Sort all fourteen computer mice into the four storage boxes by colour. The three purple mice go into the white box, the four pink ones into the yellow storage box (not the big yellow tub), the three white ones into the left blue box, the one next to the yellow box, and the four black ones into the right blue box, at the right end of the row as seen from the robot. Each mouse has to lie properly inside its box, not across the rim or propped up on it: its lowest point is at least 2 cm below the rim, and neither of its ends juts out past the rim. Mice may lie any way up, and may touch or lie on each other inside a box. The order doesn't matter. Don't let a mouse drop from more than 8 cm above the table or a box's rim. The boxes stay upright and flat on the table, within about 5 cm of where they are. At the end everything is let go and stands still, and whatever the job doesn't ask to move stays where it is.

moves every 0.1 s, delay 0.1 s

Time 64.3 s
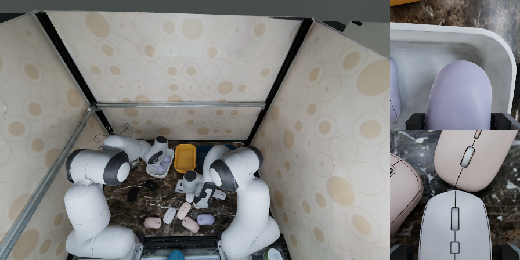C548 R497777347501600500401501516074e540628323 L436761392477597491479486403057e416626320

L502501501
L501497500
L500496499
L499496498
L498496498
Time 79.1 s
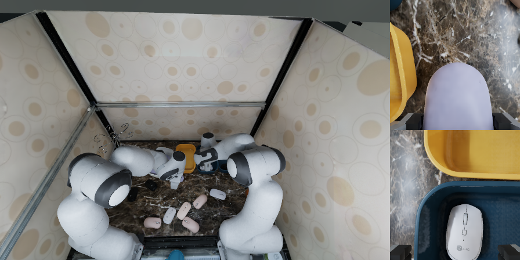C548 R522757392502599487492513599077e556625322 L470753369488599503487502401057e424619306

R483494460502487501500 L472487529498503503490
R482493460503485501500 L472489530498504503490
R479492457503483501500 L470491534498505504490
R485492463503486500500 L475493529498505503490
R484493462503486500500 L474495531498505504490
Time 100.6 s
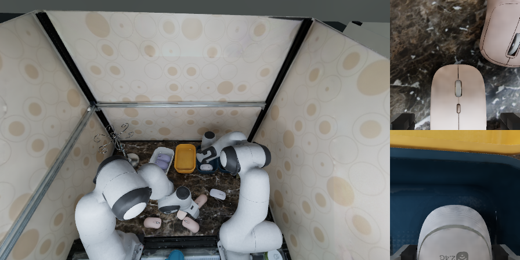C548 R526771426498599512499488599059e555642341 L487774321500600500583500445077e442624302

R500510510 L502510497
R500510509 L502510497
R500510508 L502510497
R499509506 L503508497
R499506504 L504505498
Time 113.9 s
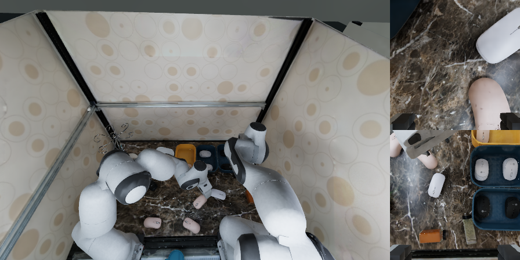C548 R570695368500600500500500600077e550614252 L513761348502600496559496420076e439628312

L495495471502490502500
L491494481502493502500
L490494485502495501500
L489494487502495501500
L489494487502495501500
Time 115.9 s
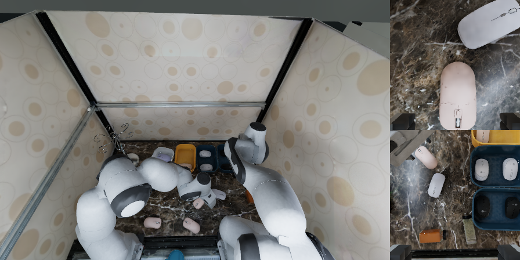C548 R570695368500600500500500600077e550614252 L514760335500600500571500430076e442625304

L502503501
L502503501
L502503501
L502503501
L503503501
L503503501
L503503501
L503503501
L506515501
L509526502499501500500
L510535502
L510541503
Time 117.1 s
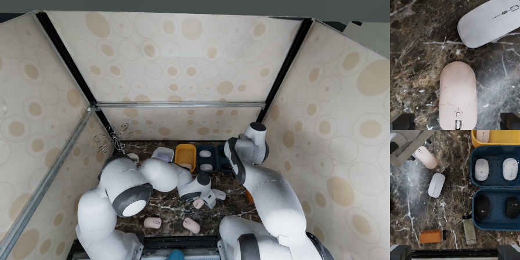C548 R570695368500600500499500600077e550614252 L514764335500600500571500430076e444627306

L506542501
L502541500
L501528500
L502515501
L504504502
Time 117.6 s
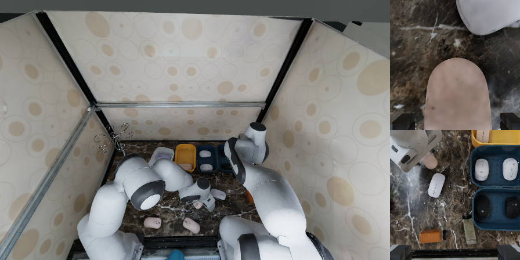C548 R570695368500600500499500600077e550614252 L514778334500600498571499429076e451635311

L505497503
L504496503
L501497501
L498499500
L497499499
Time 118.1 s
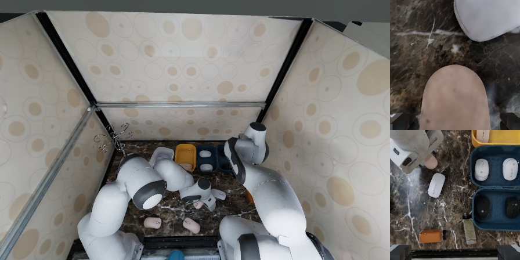C548 R570695368500600500499500600077e550614252 L516777335501600499571499429076e452636312

L497499499
L498499499
L498499499500500501460
L498499499500500501460
L498499499500500501460
L498499499500500501460
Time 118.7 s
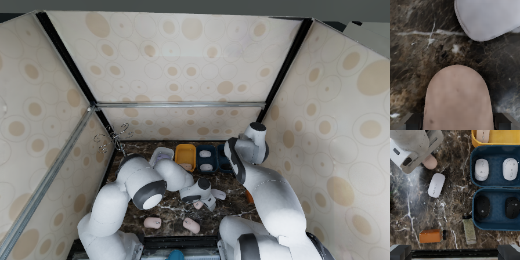C548 R570695368500600500499500600077e550614252 L516777335501600499571499429057e452636312

L498499499500500501460
L498499499500501501460
L498499499
L498499499
L496485498
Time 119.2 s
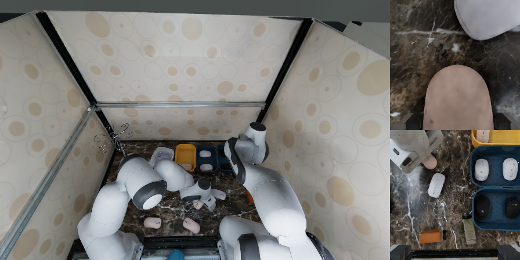C548 R570695368500600500499500600077e550614252 L515777335500600499571500429057e451635311

L493470497
L492459496
R499501499 L492453507500502499490
R497502498 L492453519500504498490
R496502497 L493460524499505498490
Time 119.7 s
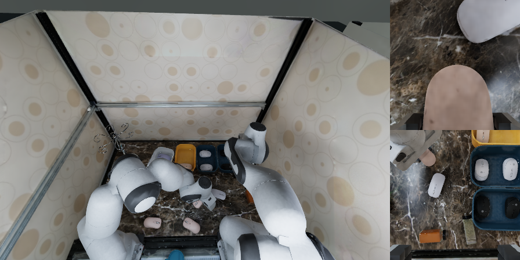C548 R570695368500600500499500600077e550614252 L514767337498600502569503428057e447630308

R484509491 L491474533498508498490
R473515485500501501500 L489486537498510499490
R467519481 L491494537497510499490
R461521477 L493494541498511499490
R459521473502501503500 L496491544498512499490
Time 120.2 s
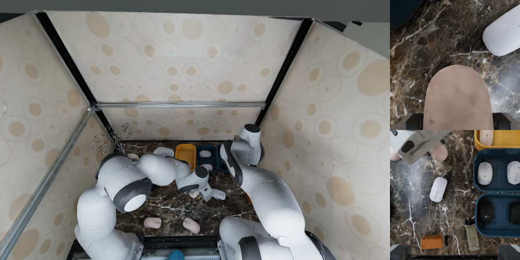C548 R562700366500600498499502600077e551615251 L508760350496600504562505421057e440626308

R462518473502501503500 L498490542498512499490
R462518472503502503500 L498487544498512499490
R462519472503502503500 L498485544499512498490
R464518473503502503500 L499485542499512498490
R463519474503502503500 L498489543499512498490
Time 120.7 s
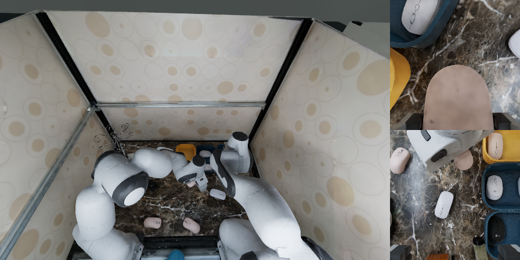C548 R547707358498600498500502600077e552616246 L503754365495600506551508414057e436626311

R463520475503502503500 L497494545498513498490
R465519477503502503500 L497498544498513498490
R464520477502502503500 L497502548498513498490
R463520477502502503500 L497506550499513498490
R465519479502502503500 L499508549499513498490
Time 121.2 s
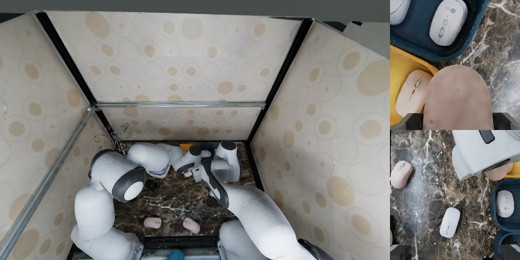C548 R533714352495600498501502600077e554618243 L498750380495600508538509408057e433627315

R465520478502502503500 L498509551499513498490
R465521477502502503500 L497509553500514499490
R467521477501502503500 L497509552500513499490
R467522476501502503500 L496509554500513498490
R466523475501502503500 L496509555500514498490
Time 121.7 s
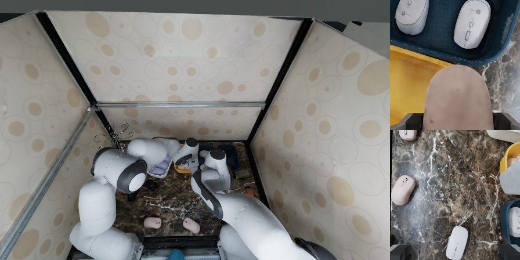C548 R519720344493600500501500600077e556618242 L494751396496599510526511404057e432631321

R470522477500502503500 L497508551500513498490
R469524477e497497506 L496508552500513498490
R468526478499502503500e495495512 L496508553501513498490
R471525481 L497508550501512498490
R469526481 L496511552501512498490
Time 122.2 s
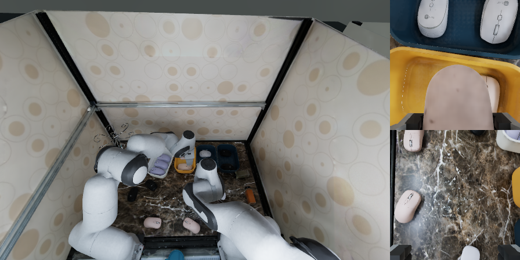C548 R507726336491600501502499600077e557618243 L490751411497599512512513402057e430637328

R466527480499502503500 L495514553500513498490
R468525482498502503500 L496515549500512498490
R470524483498501503500 L498515542500510497490
R472522485498502502500 L500514533500508497490
R467522485498502503500 L503511523500506497490
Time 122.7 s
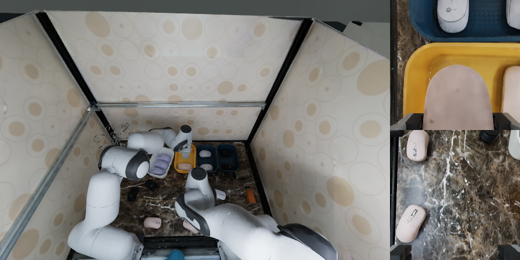C548 R496732330489599502502498600077e555615249 L487753424498599514502514401057e429643334

R462524483498502503500 L504508516499505497490
R461524482497502503500 L505506512499504498490
R459525480497502503500 L504505510499503498490
R458526480497502504500 L504504509499503497490
R461525482497502504500 L505505509499503497490
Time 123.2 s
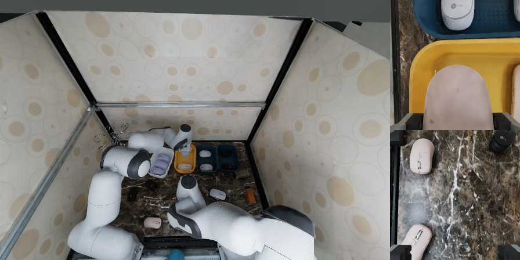C548 R483739323487599503503497600077e550613260 L487754426497599514499514401057e429646336

R461526482497502504500 L505505508499502497490
R462526484497502503500 L503505506
R464525487497502502500 L502503504
R462526486496502502500
R461526486496501503500
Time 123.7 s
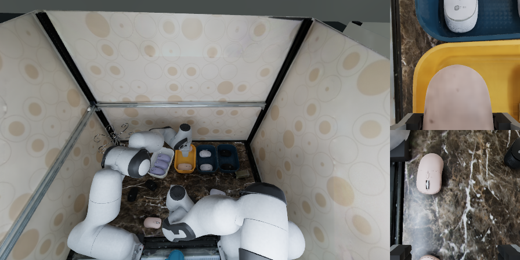C548 R469746315485599505504496600077e542613276 L488756429500599513498513401057e428648338

R462525486495501504500e480514580 L501497498
R459527483495501504500e473519570 L500497497
R459529481495501503500 L499498497
R462529481495501502500 L499498497
R472522487496501501500 L498498497
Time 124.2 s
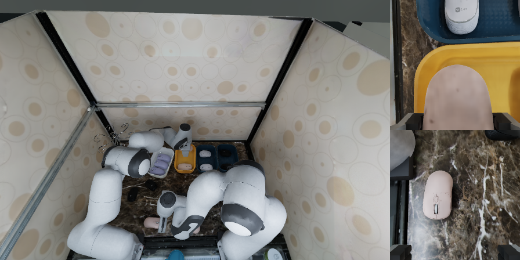C548 R456753309481598503505498600077e535616294 L488756429501599513498513401057e428648338

R476517492 L498498497
R480513497 L498498497
R482512498 L498498497
R483511498 L498498497
R486511498 L499498498
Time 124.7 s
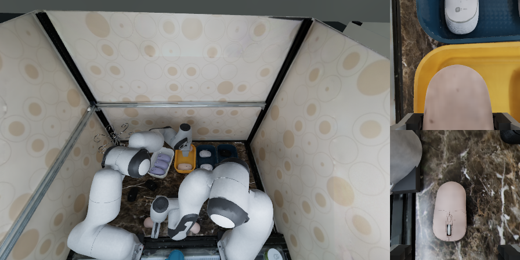C548 R448757305481598501506500600077e527621298 L488756429500599513498513401057e428648338

R487510499 L499498498
R489509501500500501500 L499499498
R489509501 L499500498
R490509501 L499500498
R491508501
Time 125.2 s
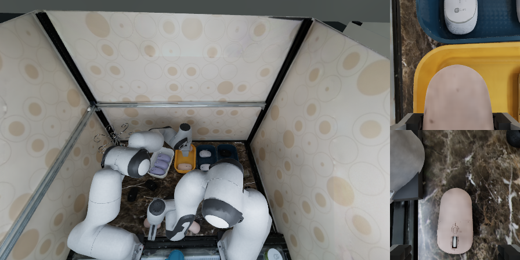C548 R445759303480598501506500600077e523623299 L488755428500599513498513401057e428648338

R493507502
R495505504
R497505505
R498504505
R498504505
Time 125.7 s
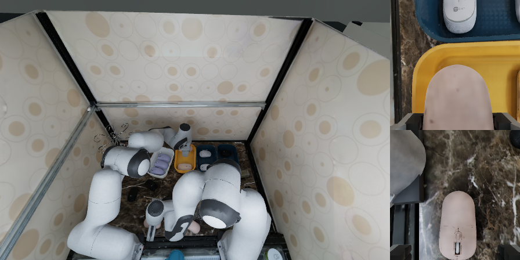C548 R444760302480598501506500600077e522624299 L487755428500599513498513401057e428647338

R498504504
R498503502
R499502501
hold
hold
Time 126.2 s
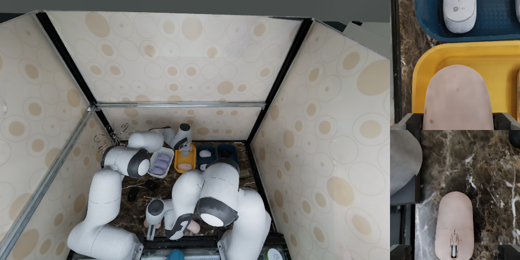C548 R443761303480598501506500600077e521624300 L488755428500599513498513401057e428647338

hold
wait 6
R495509501500502500500 L502513504
R490520502500504500500 L503525507
R487531502500503500500 L504536508
R485540500 L506546508
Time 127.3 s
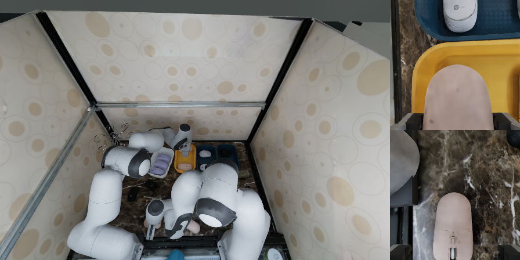C548 R442763304479598502509499600077e517627300 L487758428500599513498513401057e429649338

R488545499 L505551506
R491546499 L504552504
R493534500 L503539505
R494521501 L503525506
R495509502 L504512508502500500514
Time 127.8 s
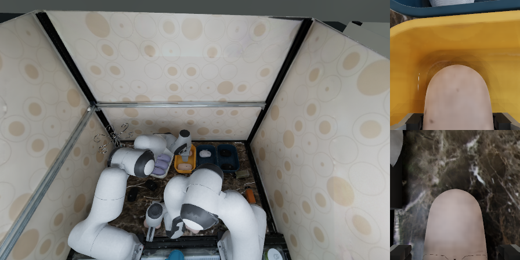C548 R440776303480598501509500600077e507634299 L487772427501599511498511401057e431655341

R495502502 L504505509502500501509
R496500502 L504504508502500501509
R497500501 L503505507
L502507505
L501508504
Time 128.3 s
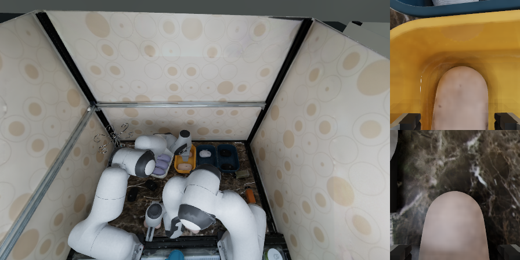C548 R439777304480598502509500600077e506636300 L488772429501599513497513401066e431657342

L501507502
L499489497
L497471492
L495459489
L492447488
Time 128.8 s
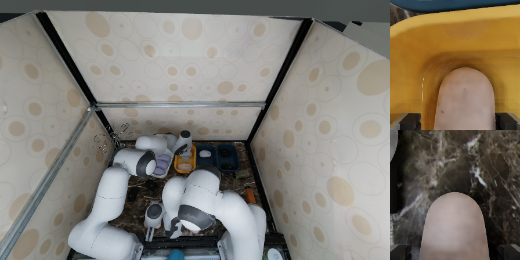C548 R439777304480598502509500600077e506636299 L489771430501599515498515401066e431656342

L489440487
L487444486
L480448479496500500513
L474452473495500499513
L472458469495501499509
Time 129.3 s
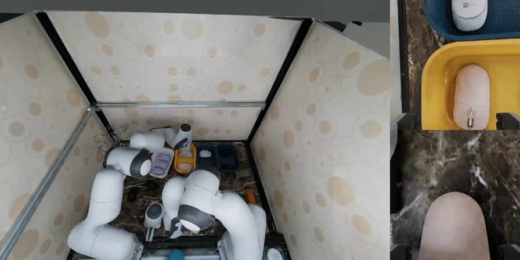C548 R439777304480598502509500600077e505636299 L486754431499599517499517401079e428647337

R500500500500500500460 L469457466494501498500
R500500500500500500460 L468455464494502498500
R501500500500500500460 L470457464494502499500
R501500500500500500460 L469456463495502499500
R501500500500500500460 L469455462495502499500
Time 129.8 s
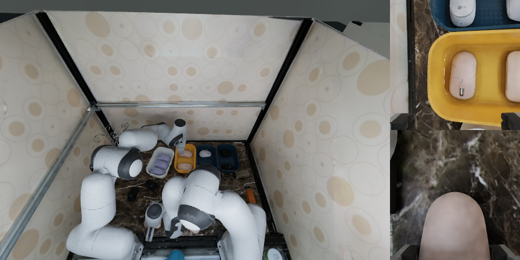C548 R439777304480598502509500600057e506636300 L478740427499599515500515401078e422636330

R501500500500500500460 L471459462495503499500
R505479499 L467454460495503499500
R510459499 L464449458495503499500
R512446510 L460443456495502499500
R517437524 L456438453495502499500
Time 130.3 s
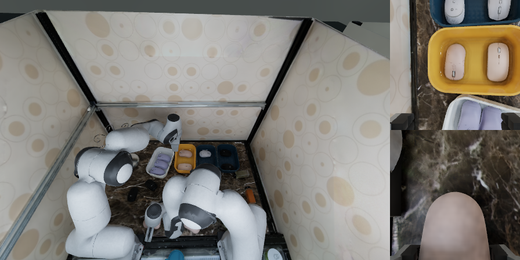C548 R438773303478598500510502599057e509634301 L469724421499599512500512401078e418626319

R519448525502499498490 L466454459496502499500
R524464526503499497490 L469460460496502499500
R526480521502499496490 L473467461496503499500
R526489519501498496490 L473467462495503499500
R525492521500498496490 L470464462496503499500
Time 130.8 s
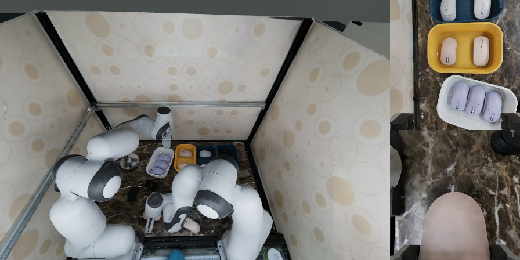C548 R441762313478598502510500599057e521627306 L459707414499599510500510400078e415617304

R524491524500498496490 L469461462496502499500
R524491525500499497490 L469460461497502499500
R523491525500499497490 L469460461497502498500
R523492524500498497490 L469461461497502498500
R523492523500498496490 L468462462496502498500
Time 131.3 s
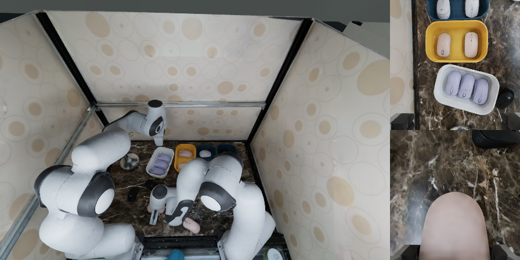C548 R445761323479598501510501600057e525626310 L450691407498600508500508400078e414613292

R523493523500498496490 L468463462496502498500
R523493522500498496490 L470464463497502498500
R522494523500498497490 L471464464497502497500
R518494515500498497490 L480476469497503497500
R517494515500498497490 L480476469497503496500
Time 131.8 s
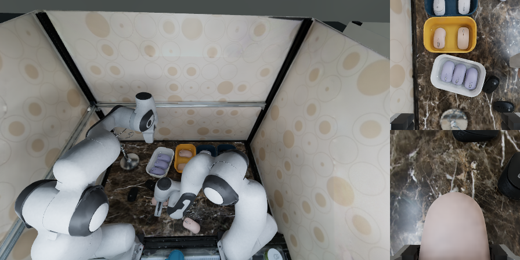C548 R450761333480598502509500600057e529626314 L439677400497600506500506400078e414611281

R517494515499498497490 L480474470497503496500
R518494518499498496490 L477469469496503496500
R519495522499498496490 L475463468497503496500
R519495525499498497490 L475460468497503496500
R517495525499498497490 L476460468497503496500
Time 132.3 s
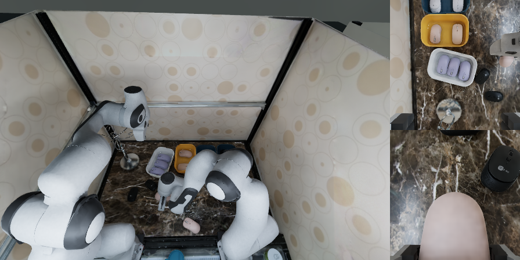C548 R455760341481598502508499600057e533626316 L431665395496600505500505400078e414610274

R516494524499498497490 L478461468497503496500
R515494524498498497490 L479462469497503495500
R514493523498498497490 L479463470497503495500
R514490523498498498490 L479463470497503495500
R513487522498498498490 L479463470497504495500
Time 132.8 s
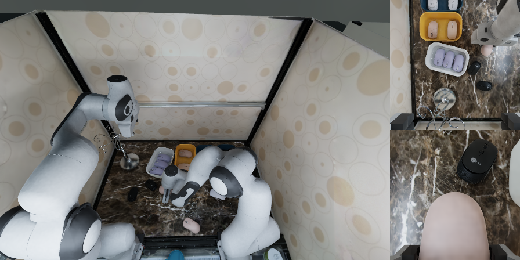C548 R459759351483598503508498600057e537626318 L421649388496600503501503400078e413610268

R514485521498498498490 L479463470497504495500
R511487514498498498490 L487475476498504495500
R512485515498497497490 L487475476498504495500
R514482517498497497490 L487473476498504496500
R513482515498497497490 L488476477497505496500
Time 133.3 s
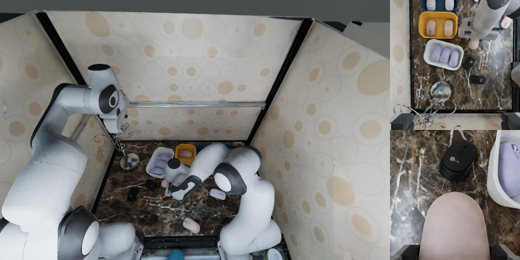C548 R462756359483598503508498600057e541626320 L414637383497600501502501400078e413611266

R517483522498498497490 L493483480498505496500
R520484526498498497490 L498492484499505496500
R523487531498497497490 L502500486499505497500
R523489533498497497490 L504503487498505497500
R522492534498497497490 L504504487498505497500
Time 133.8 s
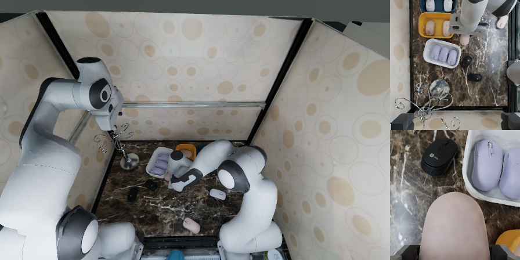C548 R468752372485599504507498600057e545626322 L411632381497600501502501400078e412611266

R520495533497497498490 L504504487498504497500
R518498533496497498490 L504503488499504497500
R518500534496497499490 L503503490500502497500
R517501535495497499490 L502503492
R517502536495497500490 L501503495
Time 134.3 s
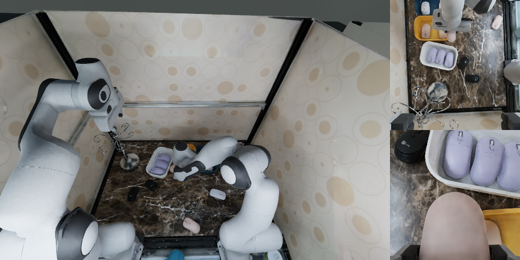C548 R475751386488599505507496600057e549627325 L412632378500600499498499400078e412611264

R516501536495497500490 L501503498
R516501537496497500490 L501502501
R515501536496496500490 L501501504
R515500535496496500490 L501500505
R510500524496496500490 L500499505
